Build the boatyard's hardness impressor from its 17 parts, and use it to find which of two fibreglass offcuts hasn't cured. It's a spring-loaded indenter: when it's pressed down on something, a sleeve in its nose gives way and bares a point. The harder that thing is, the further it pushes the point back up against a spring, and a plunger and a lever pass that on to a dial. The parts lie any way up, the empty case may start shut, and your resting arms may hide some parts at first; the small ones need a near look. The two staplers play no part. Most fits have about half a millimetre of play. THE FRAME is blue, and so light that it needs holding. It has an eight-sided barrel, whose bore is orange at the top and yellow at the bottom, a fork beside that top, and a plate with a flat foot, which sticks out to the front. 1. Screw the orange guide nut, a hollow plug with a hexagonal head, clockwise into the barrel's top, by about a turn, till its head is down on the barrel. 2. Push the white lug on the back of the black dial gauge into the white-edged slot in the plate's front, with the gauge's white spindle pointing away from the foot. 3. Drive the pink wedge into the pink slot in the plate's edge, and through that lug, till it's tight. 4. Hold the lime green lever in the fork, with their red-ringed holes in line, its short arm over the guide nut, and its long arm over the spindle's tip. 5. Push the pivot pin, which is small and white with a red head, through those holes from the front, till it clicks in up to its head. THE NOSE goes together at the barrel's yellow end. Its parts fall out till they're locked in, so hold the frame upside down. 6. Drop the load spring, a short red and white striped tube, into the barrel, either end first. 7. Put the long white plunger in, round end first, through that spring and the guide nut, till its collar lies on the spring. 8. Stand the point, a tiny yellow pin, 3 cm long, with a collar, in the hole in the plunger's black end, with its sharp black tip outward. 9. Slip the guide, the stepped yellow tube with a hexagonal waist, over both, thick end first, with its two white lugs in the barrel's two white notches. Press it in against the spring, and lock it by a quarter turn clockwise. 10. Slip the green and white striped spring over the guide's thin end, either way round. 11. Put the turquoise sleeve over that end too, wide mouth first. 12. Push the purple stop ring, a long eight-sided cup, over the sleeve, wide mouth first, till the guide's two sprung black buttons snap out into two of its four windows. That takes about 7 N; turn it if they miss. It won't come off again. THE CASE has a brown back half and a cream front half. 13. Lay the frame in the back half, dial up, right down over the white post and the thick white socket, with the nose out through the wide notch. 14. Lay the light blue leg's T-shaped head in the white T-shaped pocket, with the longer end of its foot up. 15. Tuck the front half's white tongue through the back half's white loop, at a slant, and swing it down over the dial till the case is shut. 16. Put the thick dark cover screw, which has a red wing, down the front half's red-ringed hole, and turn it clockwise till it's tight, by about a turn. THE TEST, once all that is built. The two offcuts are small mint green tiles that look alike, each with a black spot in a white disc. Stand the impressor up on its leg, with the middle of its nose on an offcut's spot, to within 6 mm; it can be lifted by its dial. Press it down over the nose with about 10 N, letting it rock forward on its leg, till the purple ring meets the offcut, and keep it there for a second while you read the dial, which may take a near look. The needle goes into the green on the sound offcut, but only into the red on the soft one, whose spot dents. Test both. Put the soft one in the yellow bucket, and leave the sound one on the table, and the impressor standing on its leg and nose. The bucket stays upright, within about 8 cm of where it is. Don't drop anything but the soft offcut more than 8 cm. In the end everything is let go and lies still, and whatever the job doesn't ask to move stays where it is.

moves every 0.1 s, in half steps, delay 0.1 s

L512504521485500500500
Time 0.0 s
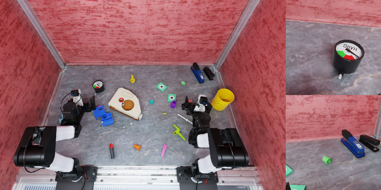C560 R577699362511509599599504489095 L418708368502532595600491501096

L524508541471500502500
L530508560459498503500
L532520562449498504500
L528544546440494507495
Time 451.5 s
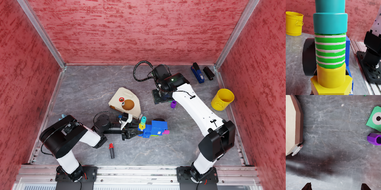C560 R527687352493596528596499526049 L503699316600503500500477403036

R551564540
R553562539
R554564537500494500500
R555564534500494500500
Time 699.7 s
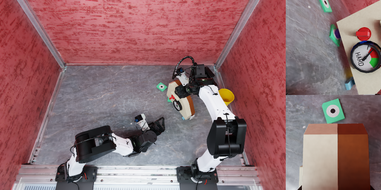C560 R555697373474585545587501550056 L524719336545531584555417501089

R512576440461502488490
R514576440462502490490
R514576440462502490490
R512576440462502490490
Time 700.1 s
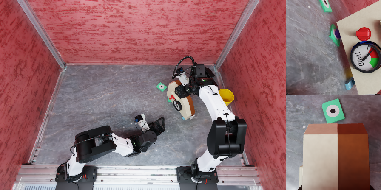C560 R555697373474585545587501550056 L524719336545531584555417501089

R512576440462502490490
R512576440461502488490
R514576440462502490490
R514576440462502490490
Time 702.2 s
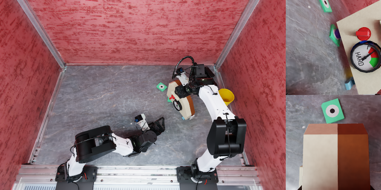C560 R555697373474586545587501549056 L524719336545531584555417501089

R507578450466500491490
R506578448466500491490
R506578448466500491490
R506578448466502491490
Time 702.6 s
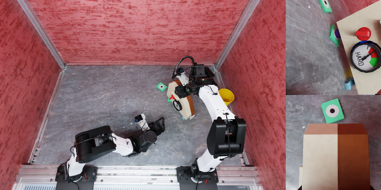C560 R555697373474586545587501549056 L524719336545531584555417501089

R506578448466502491490
R507578450466500491490
R506578448466502491490
R506578448466500491490
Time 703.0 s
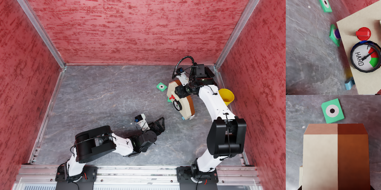C560 R555697373474586545587501549056 L524719336545531584555417501089

R506578448464500491490
R507578450466502491490
R505556461475500493490
R507536473486500496490
R506516484498500499490
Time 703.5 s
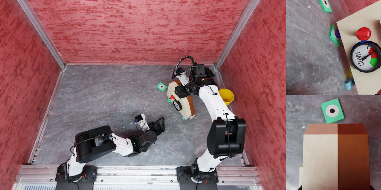C560 R555697373474586545587501549056 L524719336545531584555417501089

R505496495506500500490
R508490491509500502490
R509486489509500504490
R509476487507500502490
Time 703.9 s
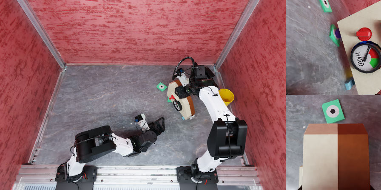C560 R555697372474585546587500550056 L524719336545531584555417501089

R508466491
R507468494
R505468496
R504468499507502502490
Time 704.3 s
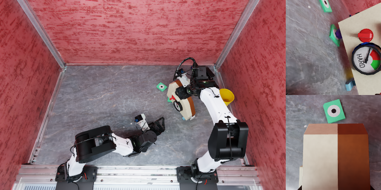C560 R555696371473584546586500551056 L524719336545531584555417501089

R505466503507504502490
R505466503507504502490
R505466503507504502490
R503468503507504502490
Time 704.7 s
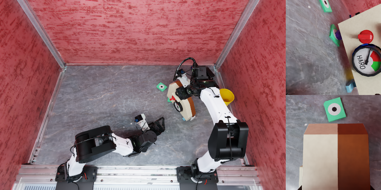C560 R556696370473585545586501551056 L524719336545531584555417501089

R501470504509502502490
R500476506509502502490
R501480512509502502490
R501480516511502501490
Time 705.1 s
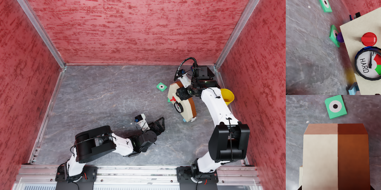C560 R556695368473586544587502550056 L524719336545531584555417501089

R499480517511500501490
R499480517511500501490
R499482517511500501490
R499482517511500501490
R498482515510498499490
R498484515510498499490
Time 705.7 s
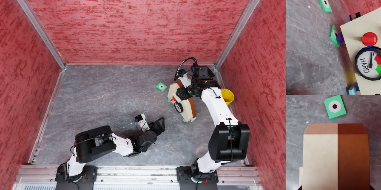C560 R556695369473585545587502549056 L524719336545531584555417501089

R499484513508498500490
R499488511506500500490
R500492506
hold
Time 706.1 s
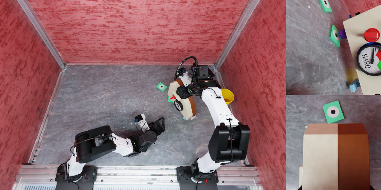C560 R556693370473584548587500549056 L524719336545531584555417501089

hold
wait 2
R501504498 L489492526493500498500
R501506496496500499490 L476484553484502494500
R503508495 L467474574477502492500
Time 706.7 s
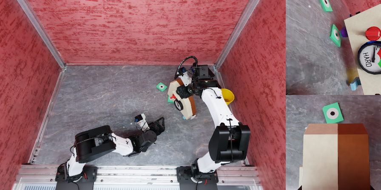C560 R556693371473583548587500549056 L523720337545532583556417502089

R501498496 L465472583473502487500
R498490494 L473482574471506485500
R496482495 L480496568466510485500
R498490492494500500490 L491502540474510489500
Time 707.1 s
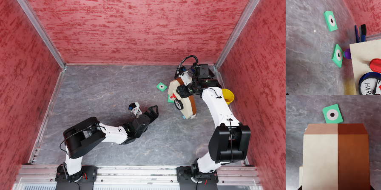C560 R556691371473583549587499549056 L516715352544538581551415513089

R486492502491510498490 L489500541473508487500
R474492512487518498490 L486494546472508483500
R465490523484526496490 L480488560471506479500
R454502534484530496490 L467482574471504477500
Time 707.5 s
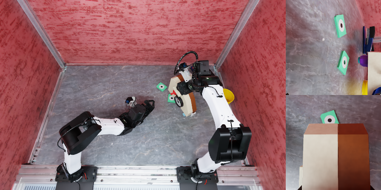C560 R555684373476582552589498545056 L511717361548547574547415524089

R457526537482536497490 L466484572468504476500
R466544535478538496490 L473488560468506476500
R468550534480542495490 L475494557466506474500
R467544538484544494490 L472504556464506475500
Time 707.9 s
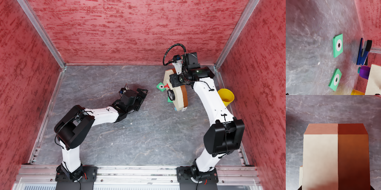C560 R546680380481582554594500534056 L503713374551550570536414535089

R467538537488542495490 L474512553464506477500
R465538539493542496490 L488526530473506485500
R469542536495542495490 L501534504479506491500
R474546534496540495490 L510532491484506496500
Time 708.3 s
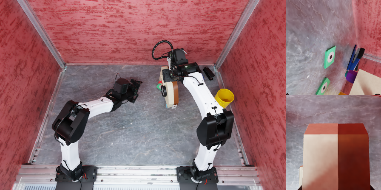C560 R538680386489583555598502518056 L497711384556552565527415545089

R486546525494532493490 L514524490489506497500
R497552518493524491490 L513520494491504496500
R504554515495520491490 L512518497493502498500
R506556513495516491490 L510516499
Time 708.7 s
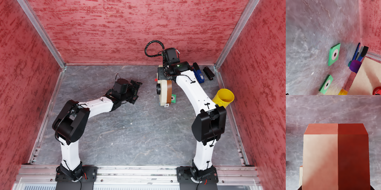C560 R534683389494583556600503506056 L497713383558554561527417548089

R501556512497512490490 L506508500
R499562511495510489490 L505500503
R500570506493508490490 L501496504
R503572503492506488490 L501496502
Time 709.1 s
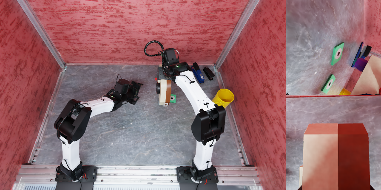C560 R534683390495582558600504502056 L499715383558555560527417550089

R505574505492506488490
R505564505492506488490
R504554505495506489490
R504550505495506489490
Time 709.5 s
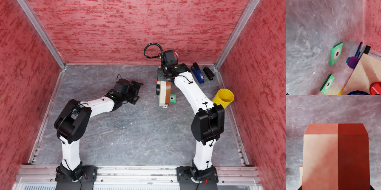C560 R534686390496582557600504502056 L499714383558555560527417549089

R504552505495504489490
R505552503493504490490
R505552503493504490490
R504548501493504490490
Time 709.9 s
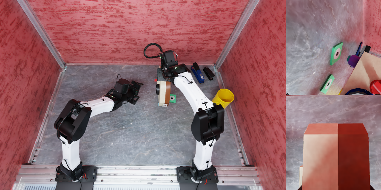C560 R534687391497582557600503501056 L499714383558555560527417549089

R504534499493504491490
R504514499
R504498499
R504490499
